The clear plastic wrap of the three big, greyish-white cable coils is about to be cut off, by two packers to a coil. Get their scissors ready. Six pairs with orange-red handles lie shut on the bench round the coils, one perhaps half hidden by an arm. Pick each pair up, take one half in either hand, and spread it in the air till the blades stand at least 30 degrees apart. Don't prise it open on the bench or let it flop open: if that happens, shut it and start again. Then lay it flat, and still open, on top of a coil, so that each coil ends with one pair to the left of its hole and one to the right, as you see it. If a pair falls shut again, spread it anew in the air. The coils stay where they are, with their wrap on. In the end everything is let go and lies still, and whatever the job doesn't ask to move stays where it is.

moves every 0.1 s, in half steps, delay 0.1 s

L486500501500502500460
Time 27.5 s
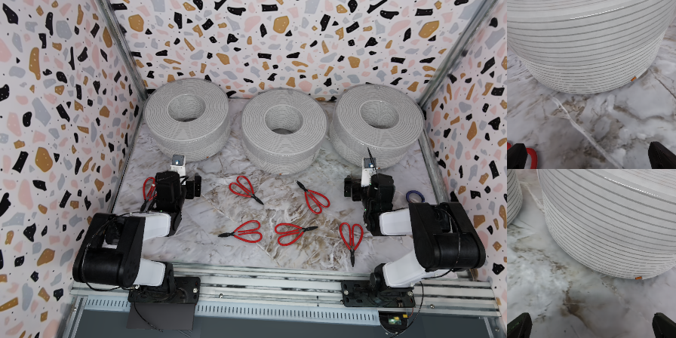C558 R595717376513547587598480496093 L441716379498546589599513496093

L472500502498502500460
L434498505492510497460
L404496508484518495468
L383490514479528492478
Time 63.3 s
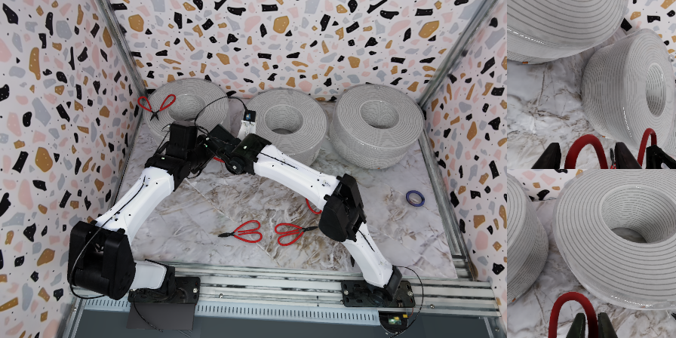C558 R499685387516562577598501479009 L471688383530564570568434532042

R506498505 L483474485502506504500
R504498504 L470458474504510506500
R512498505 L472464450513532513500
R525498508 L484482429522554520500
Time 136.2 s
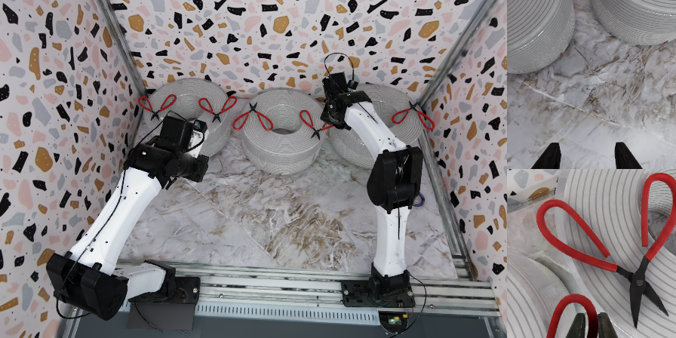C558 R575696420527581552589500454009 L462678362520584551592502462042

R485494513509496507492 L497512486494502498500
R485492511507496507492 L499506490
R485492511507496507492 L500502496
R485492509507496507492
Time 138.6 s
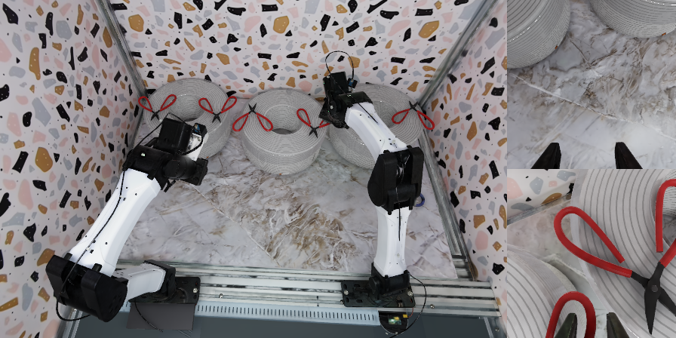C558 R573695422522580556590506456022 L462679359521585548592500460042

R505436494
R509426465
R513426439
R516436406
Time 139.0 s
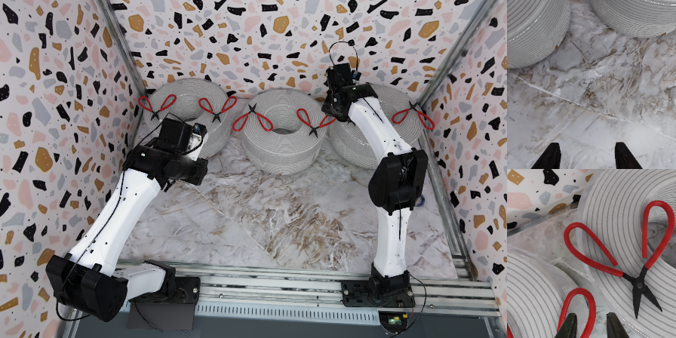C558 R573685420522579557589507456022 L462679359521585548592500460042

R517448388
R512476399494502496500
R508494421494502498500
R503512462494502498500
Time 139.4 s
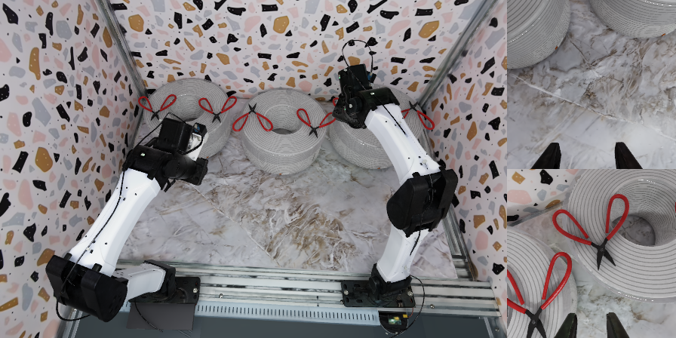C558 R576673404522578558590507456022 L462679360521585549592500460042

R503524484494504496500
R498524500494504498500
R498524502496504498500
R498520502
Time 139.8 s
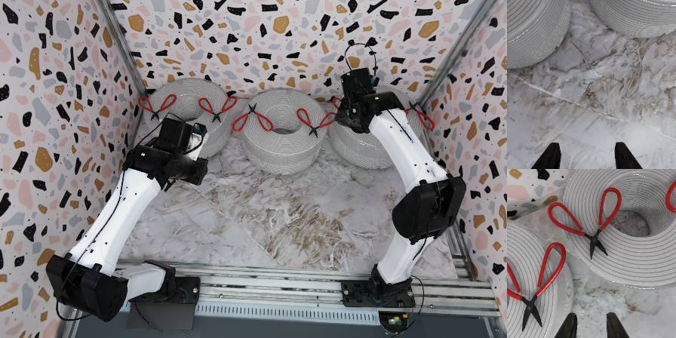C558 R576672400522579558590507456022 L462679360521585548592500460042

R498520502
R498518504
R498516504
R500516504
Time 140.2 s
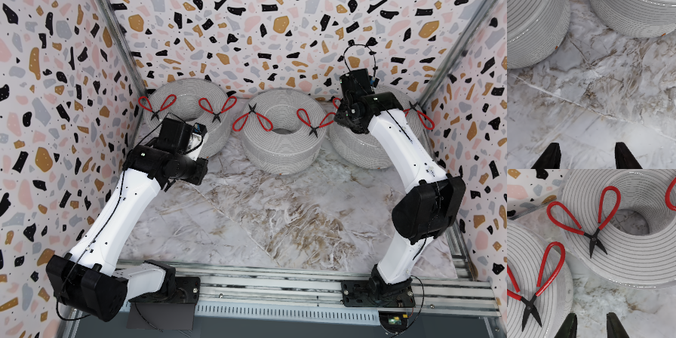C558 R576673400523579557589507455022 L462679360521585548592500460042

R498516504
R498514504
R498506504
hold
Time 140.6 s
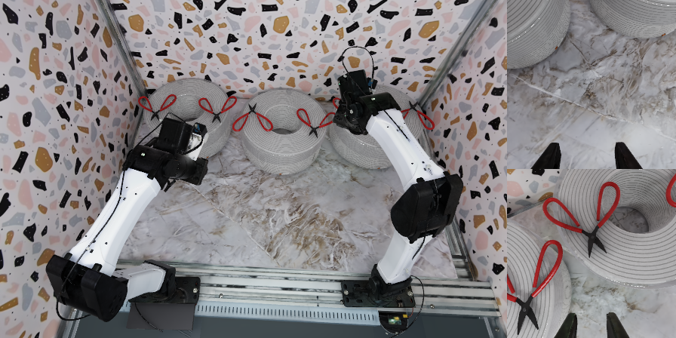C558 R576675400524580556589506455022 L462679360521585549592500460042

R500496502
R500496502
R500496502
hold
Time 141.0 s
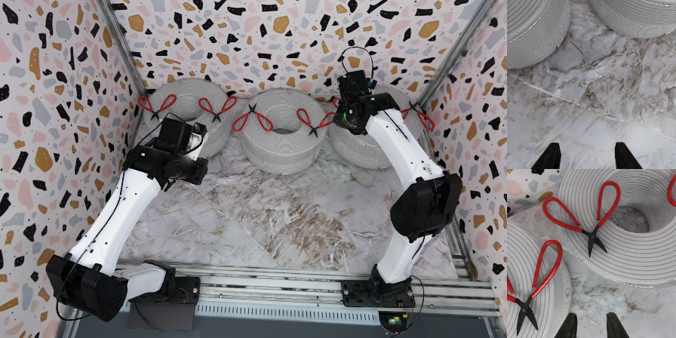C558 R576675400524580556589505455022 L462679360521585549592500460042

hold
hold
hold
hold
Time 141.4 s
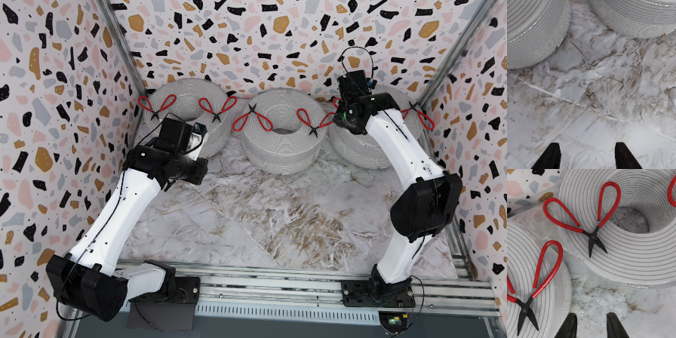C558 R576675400523580556589506455022 L462679360521585549592500460042

hold
hold
hold
hold
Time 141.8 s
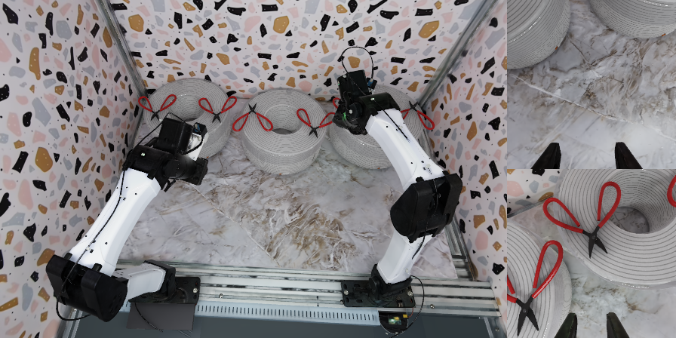C558 R576675400523580556589506455022 L462679360521585549592500460042

done
